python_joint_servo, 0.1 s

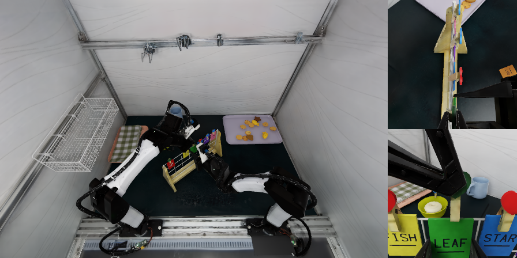R joints 53 95 40 50 15 1, 317 40 188, 79 61 -9, 61 -79 0, 36. L joints -32 88 87 -49 15 14, 328 55 257, 40 -55 -74, -78 -63 5, 7. Camera -121 33 895, 64 1 -77, -1 -100 -2
right.servo_j([0.920, 1.656, 0.690, 0.870, 0.266, 0.020])
right.gripper.move(0.036)
left.servo_j([-0.557, 1.538, 1.526, -0.853, 0.263, 0.236])
left.gripper.move(0.007)

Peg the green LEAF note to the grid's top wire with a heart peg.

right.servo_j([0.921, 1.655, 0.691, 0.875, 0.263, 0.021])
right.gripper.move(0.024)
left.servo_j([-0.558, 1.521, 1.501, -0.831, 0.260, 0.239])
left.gripper.move(0.000)
